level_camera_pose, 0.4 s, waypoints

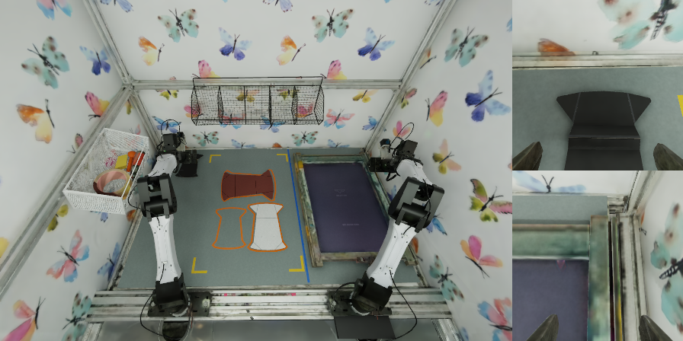R 576 783 676, -2 74 67, 100 1 2, 67. L -356 805 751, 1 71 70, 100 0 -1, 92. Camera 870, 0 78 63, 100 0 0
R644696419498574567600501502067 L411701438501571570600500499092

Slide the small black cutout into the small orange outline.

R644696419498574567600500503067 L411702437501572569600500499094
